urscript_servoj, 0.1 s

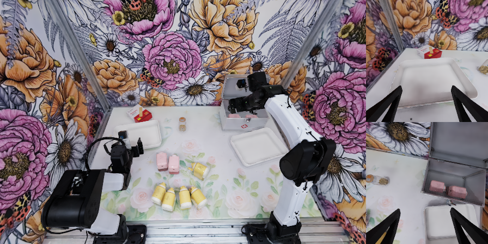R joints 8 116 118 -57 -3 -4, 507 -226 238, 56 13 -82, 21 -98 -1, 93. L joints 0 90 19 55 -6 -1, 389 323 116, 95 11 -28, 11 -99 -1, 93. Camera -62 58 798, 65 -1 -76, -1 -100 0
servoj([0.1341, 2.0291, 2.0542, -0.9918, -0.0552, -0.0684]) # right
rq_move(1) # right
servoj([0.0056, 1.5743, 0.3373, 0.9561, -0.1045, -0.0201]) # left
rq_move(0) # left

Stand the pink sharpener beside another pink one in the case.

servoj([0.1803, 1.9627, 1.9204, -0.9248, -0.1325, -0.1767]) # right
rq_move(0) # right
